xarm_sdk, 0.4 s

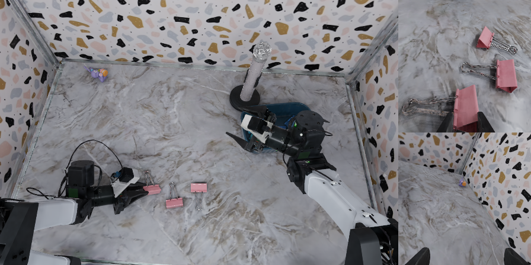R 395 -100 224, 46 87 -17, 84 -36 41, 69. L 249 156 34, 31 -85 -43, -90 -40 15, 24. Camera 24 -8 873, 46 1 -89, 6 -100 2
right.set_servo_cartesian([395.3, -99.8, 223.9, 112.0, -63.6, 132.2])
right.set_gripper_position(642)
left.set_servo_cartesian([249.3, 155.8, 34.1, 160.9, -63.0, -48.8])
left.set_gripper_position(221)

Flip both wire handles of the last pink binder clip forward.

right.set_servo_cartesian([394.2, -98.9, 224.7, 111.6, -63.5, 133.4])
right.set_gripper_position(651)
left.set_servo_cartesian([241.3, 156.7, 31.0, 160.0, -62.6, -49.5])
left.set_gripper_position(360)
